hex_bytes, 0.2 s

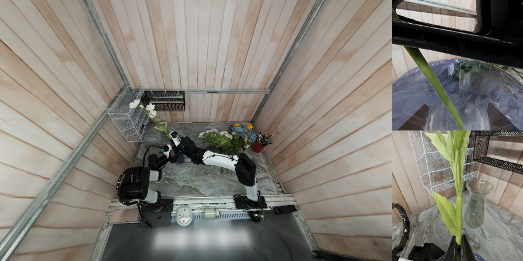R -162 637 444, -75 20 63, 65 -2 76, 5. L -134 728 426, 73 1 68, 68 -1 -73, 70. Camera 897, 0 77 64, 100 -1 0

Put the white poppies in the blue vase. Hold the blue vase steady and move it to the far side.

800800800800800800870800800800800800800B13
